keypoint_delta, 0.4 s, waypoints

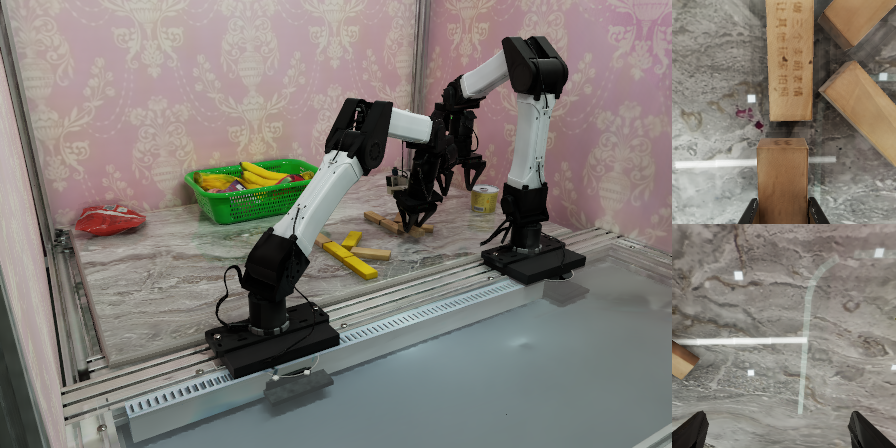R 312 396 1296, 1 100 -1, 87 -1 49, 85. L 180 451 1170, -11 97 22, 87 -2 49, 24. Camera 492, 0 36 93, 100 1 0

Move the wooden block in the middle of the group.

R507491499494499498500501505 L502499500483499496504498507
